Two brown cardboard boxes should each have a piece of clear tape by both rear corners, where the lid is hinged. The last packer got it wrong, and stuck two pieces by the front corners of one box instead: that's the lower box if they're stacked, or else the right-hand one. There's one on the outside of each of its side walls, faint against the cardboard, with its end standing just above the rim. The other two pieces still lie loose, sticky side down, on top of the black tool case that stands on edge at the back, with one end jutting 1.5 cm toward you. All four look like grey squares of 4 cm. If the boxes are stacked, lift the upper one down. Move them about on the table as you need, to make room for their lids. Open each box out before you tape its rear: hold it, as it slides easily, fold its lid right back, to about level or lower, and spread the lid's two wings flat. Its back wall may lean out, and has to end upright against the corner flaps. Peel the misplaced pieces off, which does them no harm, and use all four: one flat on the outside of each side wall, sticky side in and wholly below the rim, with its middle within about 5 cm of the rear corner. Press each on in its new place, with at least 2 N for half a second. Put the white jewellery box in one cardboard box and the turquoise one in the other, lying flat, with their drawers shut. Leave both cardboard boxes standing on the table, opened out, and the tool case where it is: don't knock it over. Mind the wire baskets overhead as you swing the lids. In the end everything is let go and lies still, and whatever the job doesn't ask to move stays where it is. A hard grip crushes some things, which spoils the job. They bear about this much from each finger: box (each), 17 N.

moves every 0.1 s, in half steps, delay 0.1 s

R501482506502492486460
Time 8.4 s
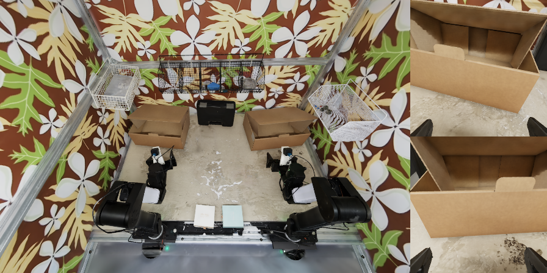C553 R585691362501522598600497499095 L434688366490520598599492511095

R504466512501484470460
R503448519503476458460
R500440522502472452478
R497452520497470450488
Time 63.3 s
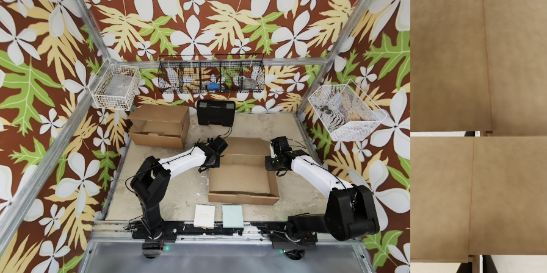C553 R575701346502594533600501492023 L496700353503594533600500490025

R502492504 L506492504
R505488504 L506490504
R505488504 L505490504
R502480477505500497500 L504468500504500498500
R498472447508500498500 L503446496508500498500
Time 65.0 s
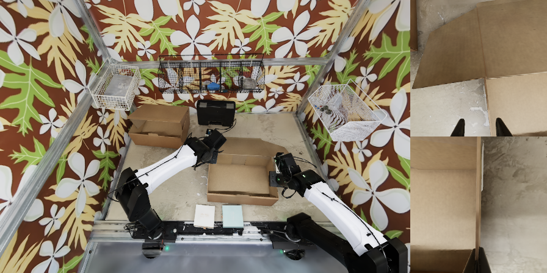C553 R572692326502591542600502491003 L490675354503587548597509477033

R504472494 L422466558535540529500
R535472493 L436464555534538527500
R563476499 L443466551532534524500
R583482505503496501500 L452466547531532520500
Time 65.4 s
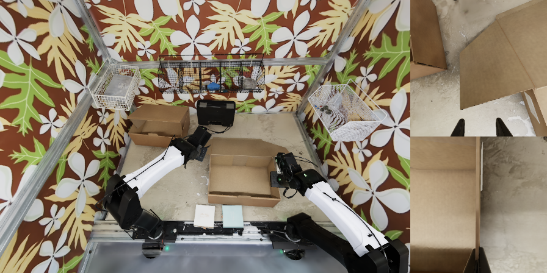C553 R575691325504592539600500490003 L479674360502583556590523463033

R553482507505490502500 L466470535525522514500
R545484509507482501500 L467470532524522512500
R548486507507478501500 L465468533524522512500
R568486506508480503500 L454470537525524514500
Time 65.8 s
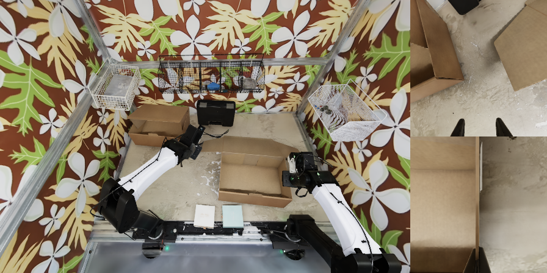C553 R590690324506593537599499486003 L473673366502578563581536453033

R545486509508482503500 L469470527520518508500
R543484509509478500500 L473470527521522510500
R551482508509478500500 L473468530522524509500
R572482504509480500500 L459470534524526512500
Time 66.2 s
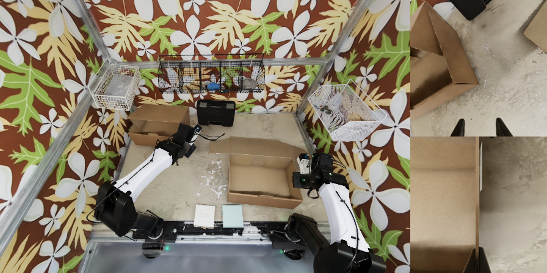C553 R599691322506593537599499487003 L467671369503574567574543449033

R551480508511482499500 L471470526522520507500
R550480510511480499500 L476468528522524509500
R557480507513480498500 L475466531525526510500
R577478501512484501500 L464466534526528511500
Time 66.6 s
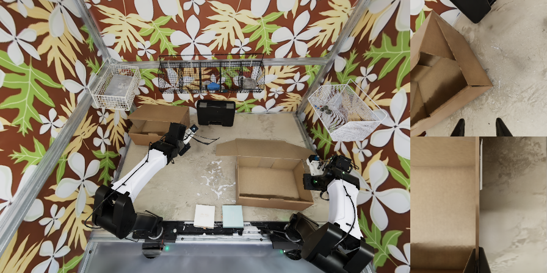C553 R611691319504593536599500490003 L461671374505571571564552443033

R556478508513484498500 L475468526522520509500
R523494515513484498500 L471462531526528511500
R499510521513484500500 L461460538531534516500
R497510520513488500500 L440462546534538518500
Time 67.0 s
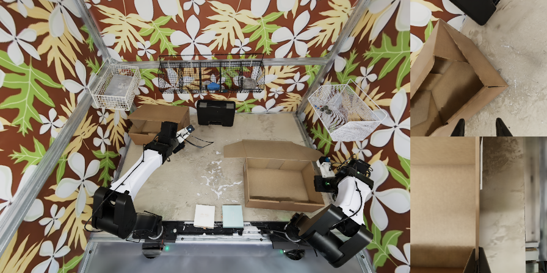C553 R619692318504593536600499490003 L455670378508567574555559441033

R495506516512490501500 L441460548536542522500
R495506516510490502521 L451460550539548523500
R495506516510490502521 L456466550540552525500
R494474501510492502512 L463478546537550524500
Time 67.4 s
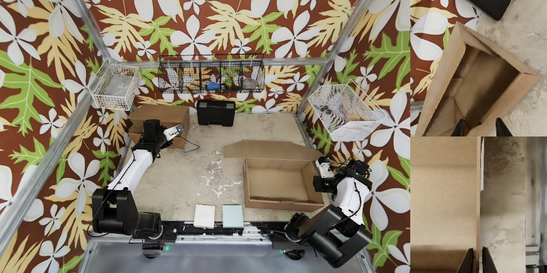C553 R618693318504593537600499492023 L441666386514557581536573442033

R495442487510492502500 L470484538533546521500
R495422478507494501500 L480480531530542519500
R499416471506504499500 L473478532532544519500
R493428468504512503500 L466476535535544520500
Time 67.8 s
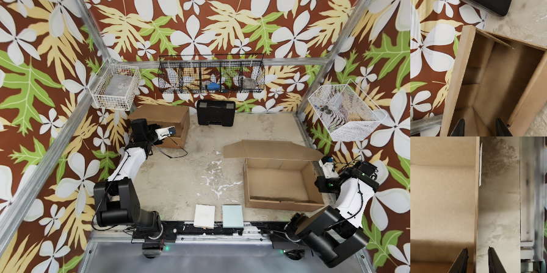C553 R619686316505592540600498493023 L435668391523552583520581444033

R488452472503512505500 L473472532531536516500
R491464478503516505500 L480460531532534515500
R495472482503518505500 L485452528531532513500
R499470485505522504500 L480456526531528511500
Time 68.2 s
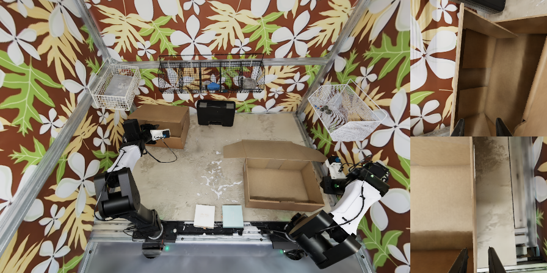C553 R619680312507592539599499486023 L428669395533546583504587450033

R503470487504522503500 L480464522526524511500
R503474492503518501500 L489470514522520507500
R504474491503518501500 L498470510518516504500
R508474489502520499500 L501470506514510502500
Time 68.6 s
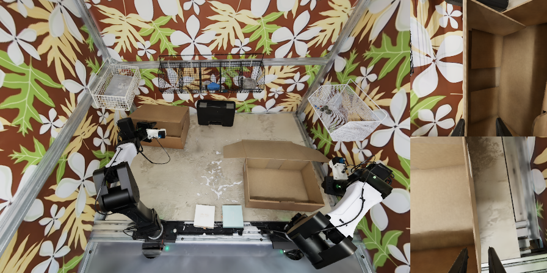C553 R619678311509592539597500478023 L425668398538542582496590456033

R511472486502522499500 L501470506512506501500
R511472486503522496500 L498472505511504499500
R510472484501522497500 L498474505511504499500
R507476487501518497500 L498476505509504500500
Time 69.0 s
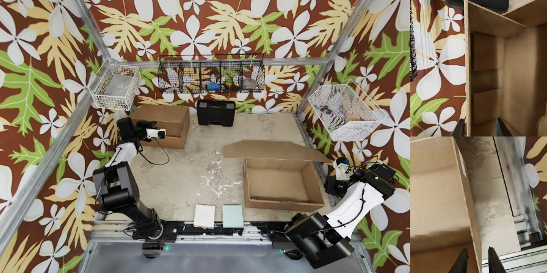C553 R620676309512592538595500470023 L426667398539541582495590457033

R505478493502512499500 L497478504509502500500
R504484495502508499500 L497484504
R504484495501506497500 L498492501
R505486497503506496500
